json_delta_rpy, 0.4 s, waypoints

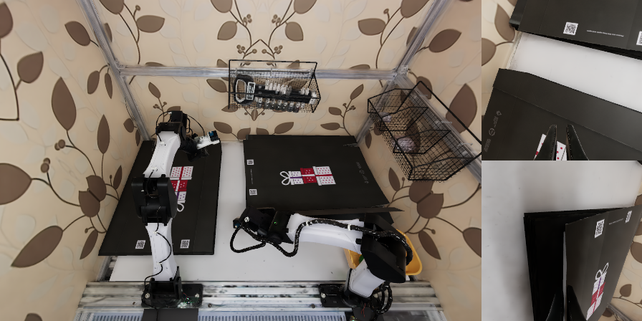R 253 -15 95, 66 2 -75, 75 4 66, 2. L 495 220 186, 33 -47 -82, -93 -31 -20, 9. Camera -123 79 885, 64 -1 -77, -1 -100 1

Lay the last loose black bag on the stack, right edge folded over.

{"right": {"position": {"x": -54.3, "y": -0.5, "z": 51.2}, "rotation": {"roll": 3.5, "pitch": 0.0, "yaw": 2.4}, "grip": 0.00}, "left": {"position": {"x": -0.1, "y": 0.0, "z": 0.1}}}
